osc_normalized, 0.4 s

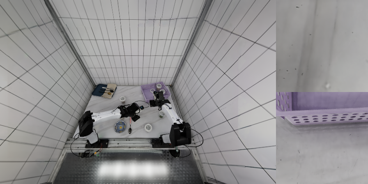R 353 -254 154, 56 9 -82, 18 -98 1, 90. L 228 -65 120, 29 -40 -87, -87 -48 -7, 66. Camera -127 -78 901, 64 0 -77, 0 -100 0

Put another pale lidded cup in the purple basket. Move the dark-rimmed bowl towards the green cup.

[-0.705, 0.102, 0.040, -0.052, 0.102, 0.398, -0.96, -0.124, 0.728, 0.043, 0.232, 0.056, 0.598, -0.08]
